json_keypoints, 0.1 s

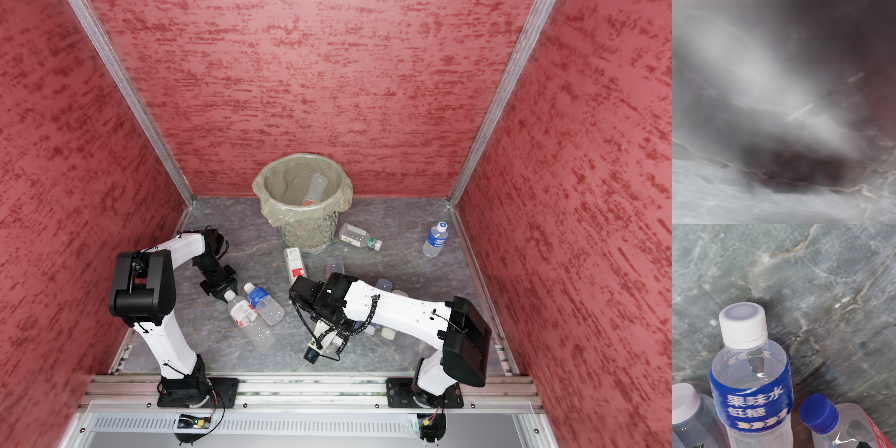R 147 -61 128, 16 -1 -99, 49 87 7, 58. L 271 281 28, -24 -22 -95, 70 -71 -1, 30. Camera -126 -60 885, 64 -1 -77, 0 -100 1
{"right": {"points": [127.8, -60.3, 246.3, 128.4, -95.1, 125.0, 166.6, -27.7, 130.7]}, "left": {"points": [299.6, 307.5, 141.4, 288.8, 263.7, 27.5, 253.9, 299.3, 28.0]}}

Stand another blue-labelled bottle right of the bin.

{"right": {"points": [125.5, -61.2, 245.9, 123.0, -104.3, 127.4, 159.8, -36.4, 127.1]}, "left": {"points": [298.3, 307.3, 183.0, 283.2, 267.6, 69.3, 257.5, 293.6, 69.5]}}
